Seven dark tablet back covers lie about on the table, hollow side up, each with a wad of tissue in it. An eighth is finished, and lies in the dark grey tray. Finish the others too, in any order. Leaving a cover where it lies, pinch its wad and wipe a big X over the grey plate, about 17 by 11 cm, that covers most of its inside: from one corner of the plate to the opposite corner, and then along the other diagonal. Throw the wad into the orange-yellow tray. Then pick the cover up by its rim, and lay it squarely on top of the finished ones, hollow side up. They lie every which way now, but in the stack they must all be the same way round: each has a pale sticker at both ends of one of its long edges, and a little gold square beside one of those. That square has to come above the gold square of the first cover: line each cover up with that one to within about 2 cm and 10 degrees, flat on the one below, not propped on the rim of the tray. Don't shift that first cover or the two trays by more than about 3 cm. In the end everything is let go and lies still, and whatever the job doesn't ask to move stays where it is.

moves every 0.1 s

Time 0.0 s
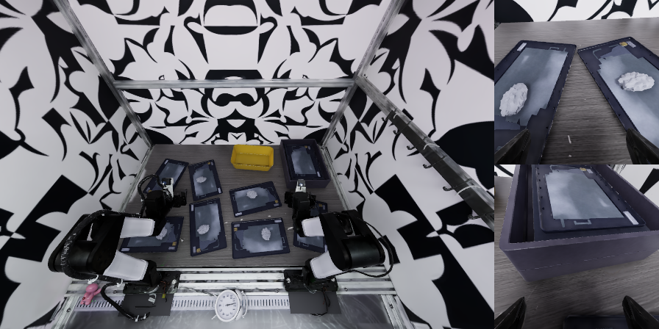C552 R568690353532544584595479475095 L411688355502548588600501497095

R490495490495498502493
R480491479490496504493
R476486475489496505495
R472490472486495506492
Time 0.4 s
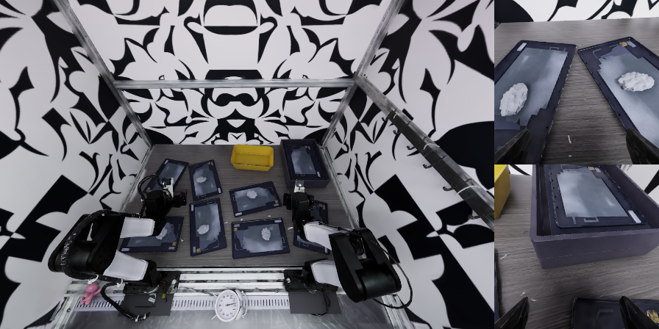C552 R562686348527549583596480481087 L411688355502548588600501497095

R472501468481496505492
R476506469481497504495
R475505466481497504492
R475503465480497505492
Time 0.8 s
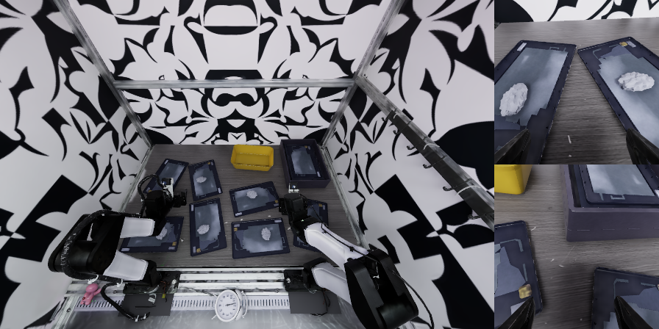C552 R553687339519564575598482491076 L411688355502548588600501497095

R478500469483498504495
R476498468483498504492
R475499464482497504492
R477498467483497504495
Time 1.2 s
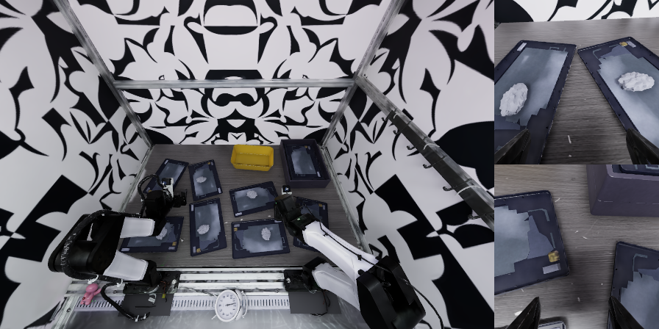C552 R545687331513574565599484498067 L411688355502548588600501497095

R476496466483497504492
R475496465482497504492
R476496467484497504495
R476499466483498503500
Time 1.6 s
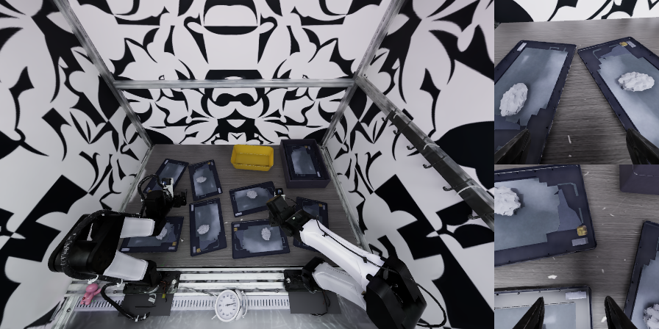C552 R535685321505585553599489507059 L411688355502548588600501497095

R478502465482498502500
R478503466482498501500
R487500476487500501500
R490501480489500501500
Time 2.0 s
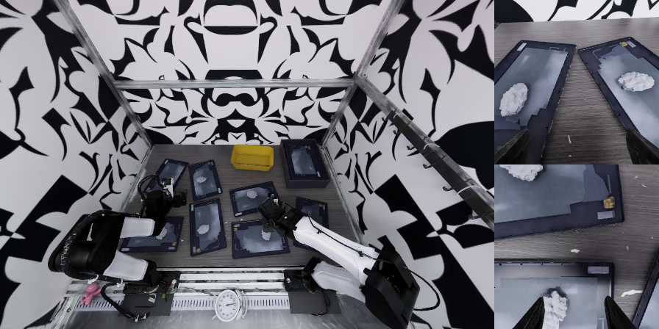C552 R529686314502591541599492513059 L411688355502548588600501497095

R491501482491500500500
R489501482491499500500
R489500484492499500500
R492499487493499500500
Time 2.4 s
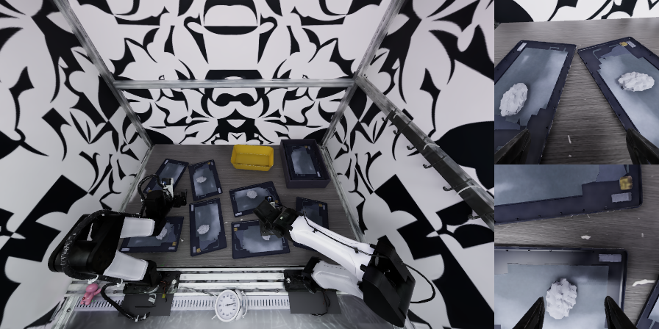C552 R526687309501594534599493515059 L411689355502548588600501497095

R493499489494499500500
R494498490494499500500
R493498490495499500500
R493498490495499500500
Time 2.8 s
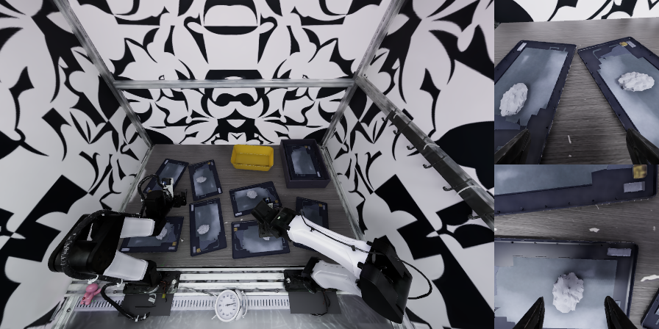C552 R524688306500595530599495516059 L411689355502548588600501497095

R495498491496500500500
R498497494496500500500
R499496496
R499496497
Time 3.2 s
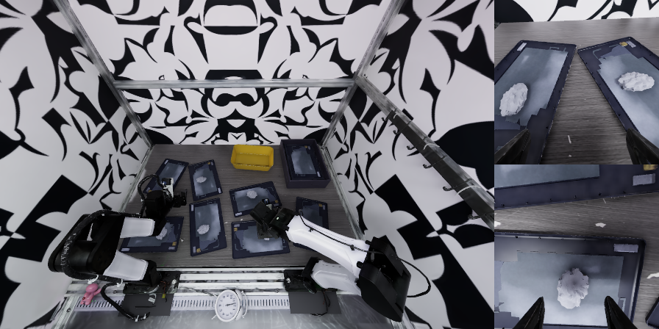C552 R522688305499596528599496517059 L411688355502548588600501497095

R500496498
R501497498
R501497498
R501499498
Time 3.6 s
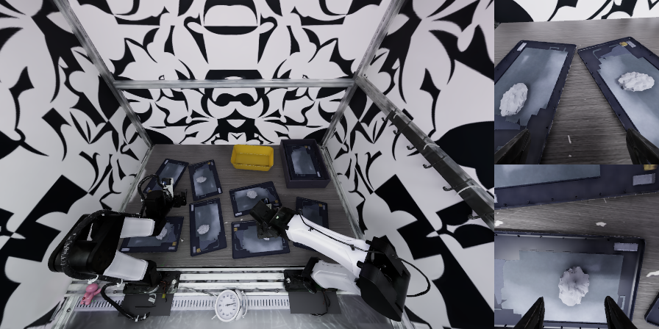C552 R522687305499596527598496517059 L411688355502548588600501497095

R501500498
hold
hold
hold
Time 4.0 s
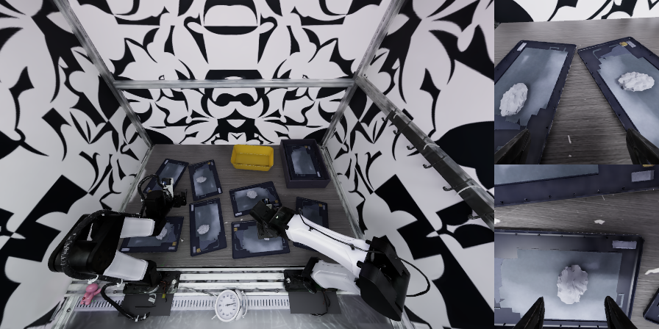C552 R523687304500597526599495516059 L411689355502548588600501497095

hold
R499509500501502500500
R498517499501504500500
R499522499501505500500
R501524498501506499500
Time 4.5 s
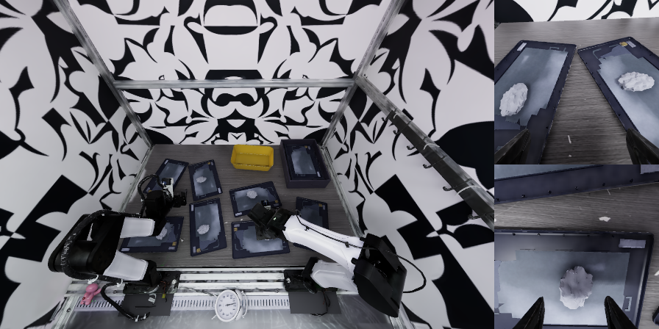C552 R522691304501597525599496514059 L411689355502548588600501497095

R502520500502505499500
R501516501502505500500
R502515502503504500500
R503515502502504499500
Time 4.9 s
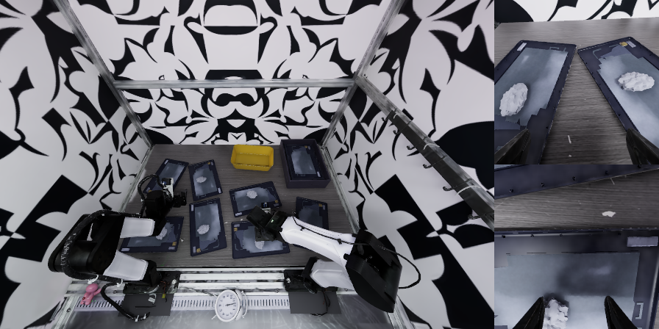C552 R521694303501597525599496510059 L411689355502548588600501497095

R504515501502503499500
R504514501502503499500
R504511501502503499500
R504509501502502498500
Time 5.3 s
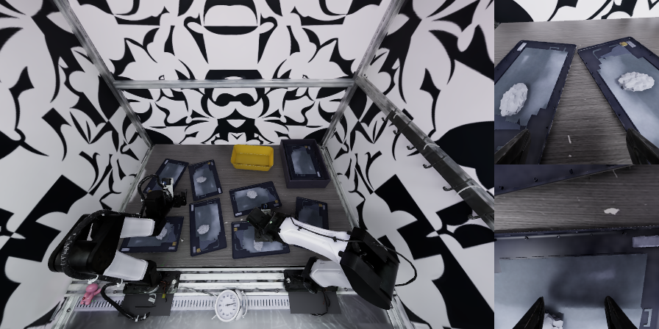C552 R521697303501597525600497508059 L411689355502548588600501497095

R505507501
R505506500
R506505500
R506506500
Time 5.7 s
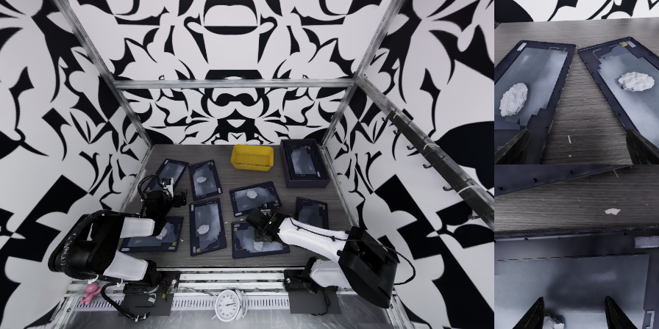C552 R521698303502597525600496507059 L411689355502548588600501497095

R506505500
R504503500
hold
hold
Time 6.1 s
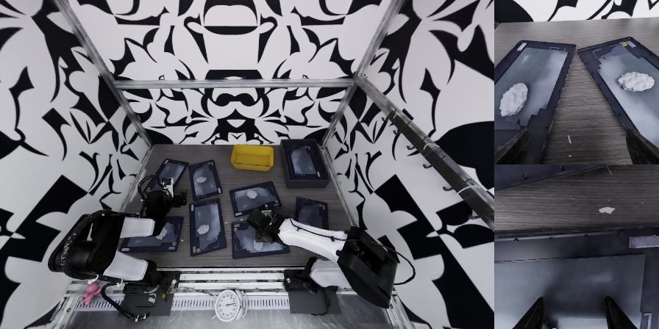C552 R522699303503596526600495507059 L411689355502548588600501497095

hold
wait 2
R500477500
R500454500
R492441494
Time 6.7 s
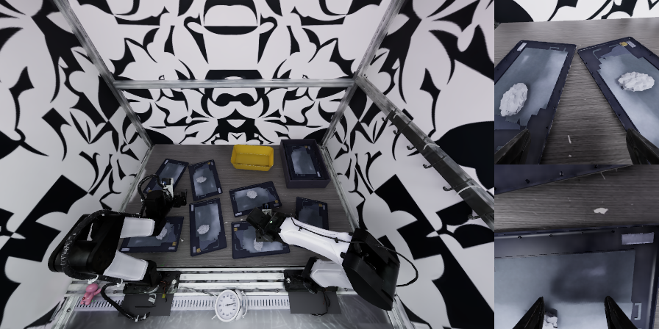C552 R521693304504596527600495506059 L411689355502548588600501497095

R484439488
R488469478
R496494476497502497500
R501507480497504496500
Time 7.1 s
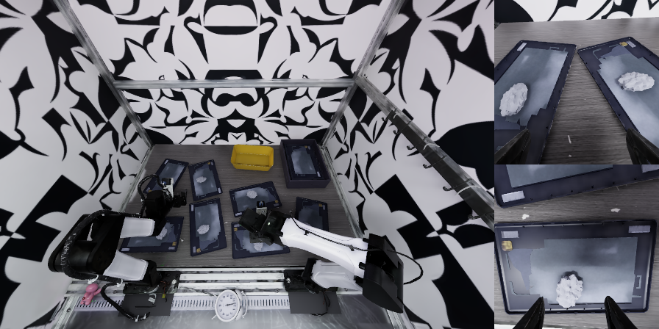C552 R515683299500596528600497509059 L411689355502548588600501497095

R500509486498504497500
R499509489499503497500
R499508492499503498500
R498506493
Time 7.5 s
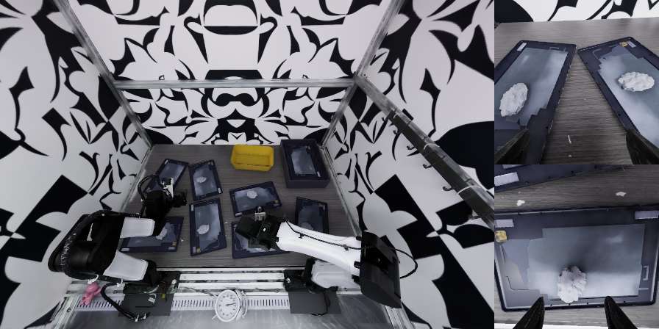C552 R514685295503596527600495508059 L411689355502548588600501497095

R498506495
R497506495
R497506495
R497504497
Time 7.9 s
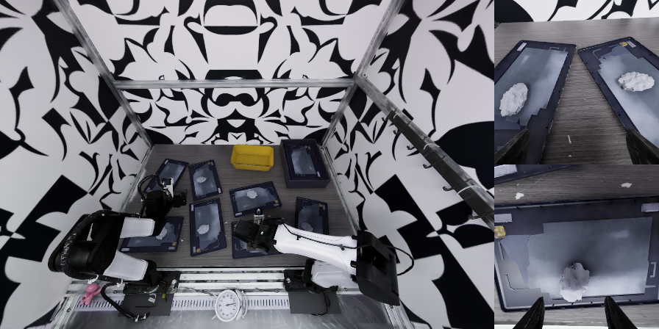C552 R513687293503596526600495507059 L411689355502548588600501497095

R499502498
hold
hold
hold
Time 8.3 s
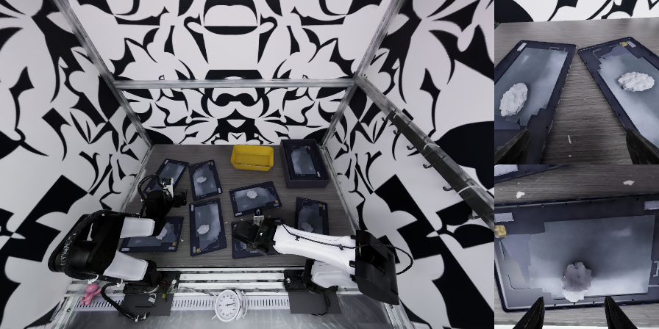C552 R512687293503596527600495506059 L411689355502548588600501497095

R490500510500495499505
R478499520500490499505
R468497527501486500500
R459491533501483503507
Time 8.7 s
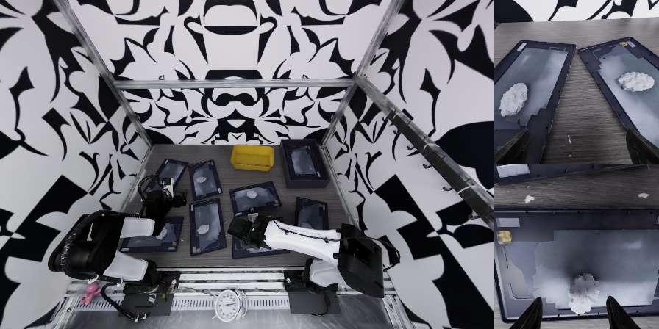C552 R508689297505596526599491514064 L411689355502548588600501497095

R457489534501481504507
R459490533500481504500
R459492531499480503500
R460493530499480503500
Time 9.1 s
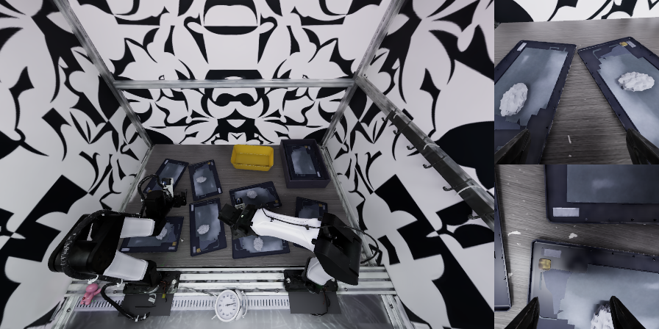C552 R497688307500596527595492529069 L411689355502548588600501497095

R461493528499481503500
R471493521499485504500
R475494518499487504500
R478495516499489503500
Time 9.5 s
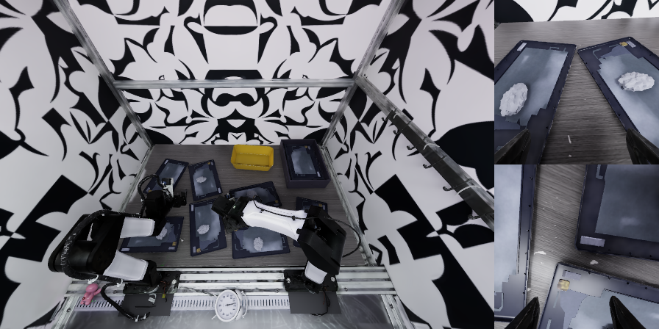C552 R490688313496596526591492541069 L411689355502548588600501497095

R477495516499490503500
R480496515499491503500
R483495513499492503500
R485495512499493503500
